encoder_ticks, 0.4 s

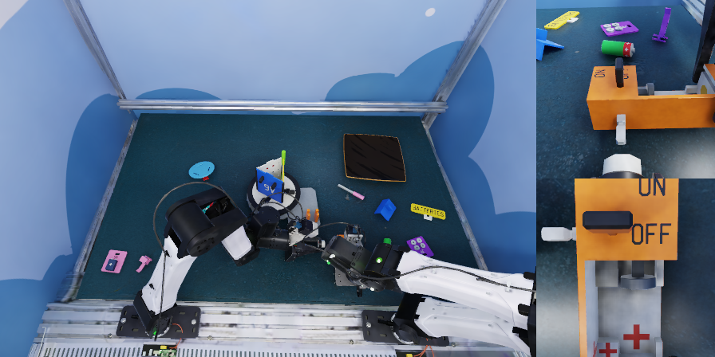R joints 60 62 27 -44 17 56, 135 -179 43, 34 0 -94, 1 -100 0, 39. L joints -50 126 40 66 38 13, 209 -104 37, 0 -96 -26, -100 0 -1, 25. Camera -123 27 847, 57 2 -82, 2 -100 0
2730,2756,2358,1547,2243,2685,39,1479,3480,2507,2795,2485,2197,25

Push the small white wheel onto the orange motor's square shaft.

2730,2756,2358,1547,2243,2685,28,1479,3484,2509,2796,2480,2189,10
